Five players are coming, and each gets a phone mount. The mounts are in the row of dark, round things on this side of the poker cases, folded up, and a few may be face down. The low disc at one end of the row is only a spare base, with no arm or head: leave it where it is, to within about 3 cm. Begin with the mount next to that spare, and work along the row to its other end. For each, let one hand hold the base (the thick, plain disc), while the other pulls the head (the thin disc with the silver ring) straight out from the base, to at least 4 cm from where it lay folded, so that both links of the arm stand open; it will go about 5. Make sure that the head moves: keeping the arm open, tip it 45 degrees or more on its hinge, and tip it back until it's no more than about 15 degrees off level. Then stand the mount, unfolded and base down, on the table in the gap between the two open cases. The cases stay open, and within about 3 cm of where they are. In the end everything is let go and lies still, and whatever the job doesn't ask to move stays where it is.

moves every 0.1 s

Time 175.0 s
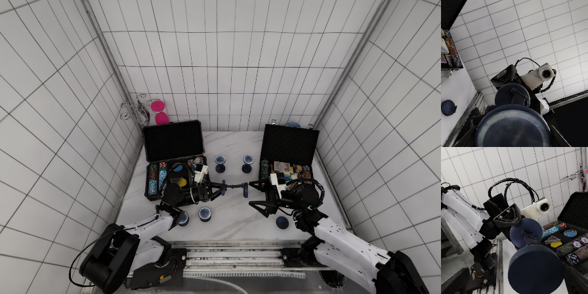C550 R527653320402491518515529595091 L506657328598487517492406468061

R509522505492503495500 L503497500
R508524505490503494500 L502497500
R508526506489503494500 L501497500
R508525506489503494500 L501498500
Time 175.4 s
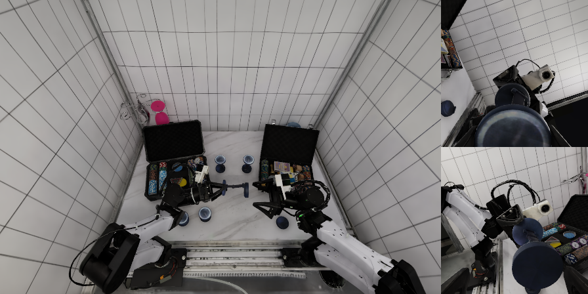C550 R531652319402490517514526595091 L507657328598486517492405468061

R506526507489503494500 L501498500
R504526507488503494500 L500498500
R502525507488503495500 L500497500
R500525508488503495500 L500497500
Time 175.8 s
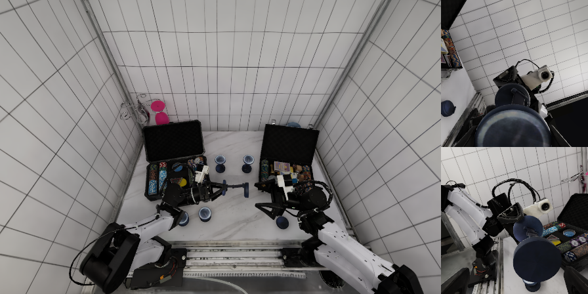C550 R532652318402490517514527595091 L507657328598486517492405468061

R500524509489503495500 L500498500
R500523510489504495500
R500522510490504495500
R499520509491504496500
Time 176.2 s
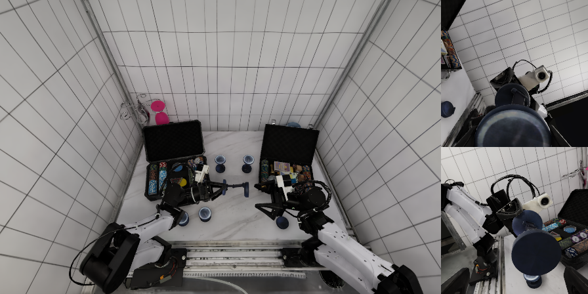C550 R533654318402492517514530594091 L507657328598486517492406468061

R500515508493503497500
R500510506495503498500
R500505504497502498500
R500501501
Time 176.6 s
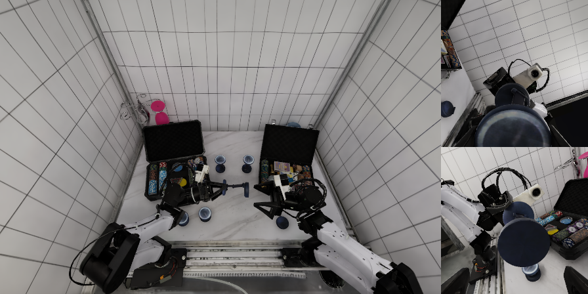C550 R533658320402496520518536592091 L507657328598486516492406468061

hold
R499498499
R499496499
R500496499
